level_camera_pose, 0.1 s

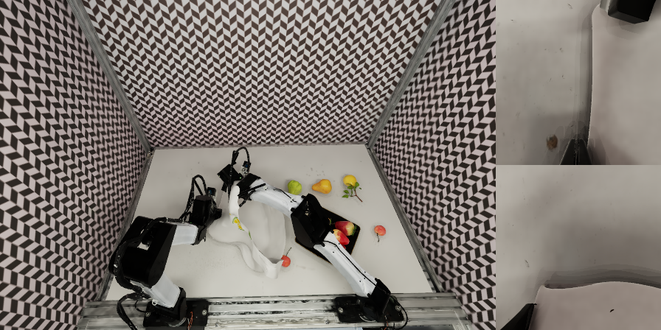R -61 856 574, -11 80 59, 93 29 -21, 82. L -154 865 462, 14 71 69, 98 -1 -20, 2. Camera 889, -1 77 63, 100 2 0
R485714394489580559593529479082 L461716366514571569598499480002

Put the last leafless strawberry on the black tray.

R484715392489582556595526480083 L461716366514571569598499481000
